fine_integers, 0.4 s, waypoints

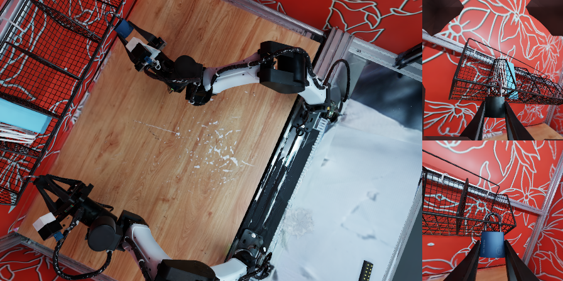R 584 -165 284, 91 -27 32, -36 -90 26, 37. L 585 260 288, 87 -30 38, -42 -86 29, 32. Camera 251 39 872, 3 -7 -100, -90 -43 0
58386,-16516,28423,16078,-120,21492,3724,58498,26031,28786,14983,-34,21278,3167

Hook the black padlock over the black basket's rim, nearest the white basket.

58659,-16449,27471,16421,85,21214,0,59273,26386,28085,14580,-296,21380,24
